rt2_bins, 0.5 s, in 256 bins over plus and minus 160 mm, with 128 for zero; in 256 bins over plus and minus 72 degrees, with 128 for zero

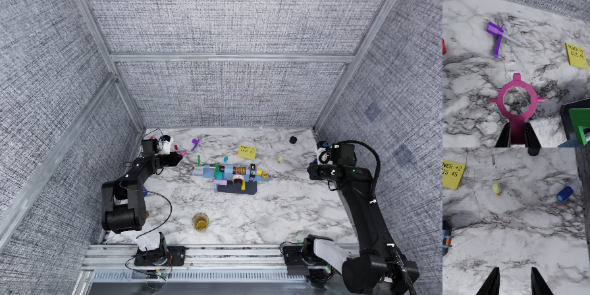R 285 -334 217, 60 0 -80, -1 -100 0, 30. L 416 266 125, 61 -49 -63, -24 -86 44, 15. Camera -132 55 878, 63 0 -78, 0 -100 0

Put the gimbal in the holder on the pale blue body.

0 128 128 128 128 128 128 175 113 85 176 102 178 145 255
